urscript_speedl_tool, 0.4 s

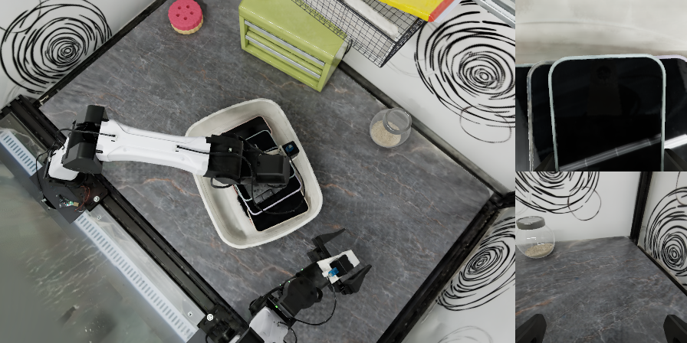R 216 784 11, 84 12 53, 54 -2 -84, 94. L 13 825 195, 29 95 15, 49 -1 -87, 74. Camera 902, 0 97 24, 100 0 0

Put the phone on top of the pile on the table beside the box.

speedl(in_tool([0.071, -0.034, -0.025, -0.04, -0.35, 0.03]), a=5) # right
rq_move(0) # right
speedl(in_tool([0.022, -0.010, -0.090, 0.00, 0.00, 0.00]), a=5) # left
rq_move(87) # left
